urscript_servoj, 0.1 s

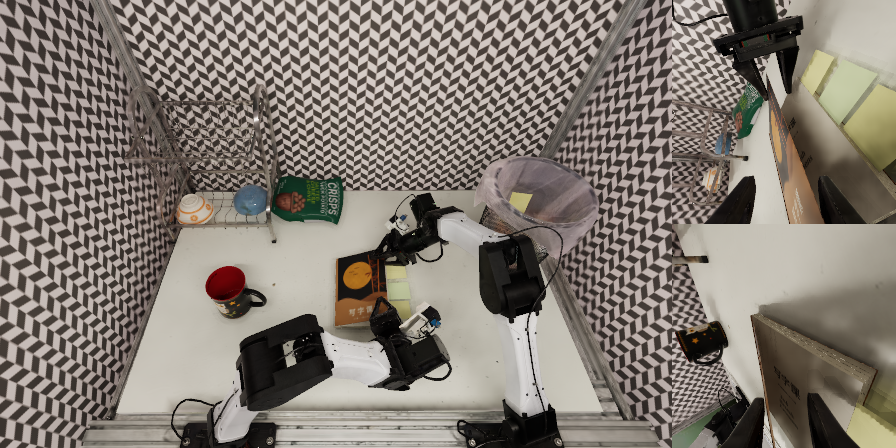R joints 16 134 103 -44 -51 23, 434 -45 55, -7 79 -61, -4 -61 -79, 30. L joints -74 116 65 -6 -68 11, 270 -45 85, 95 7 -32, -25 -44 -86, 42. Camera -115 69 877, 63 1 -77, 0 -100 -1
servoj([0.2776, 2.3333, 1.7946, -0.7762, -0.8988, 0.4076]) # right
rq_move(172) # right
servoj([-1.2832, 2.0254, 1.1332, -0.0989, -1.1933, 0.1905]) # left
rq_move(138) # left

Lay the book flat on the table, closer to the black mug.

servoj([0.2455, 2.1740, 1.6290, -0.5980, -0.8719, 0.4802]) # right
rq_move(155) # right
servoj([-1.2837, 2.0149, 1.1276, -0.0985, -1.1859, 0.1908]) # left
rq_move(137) # left
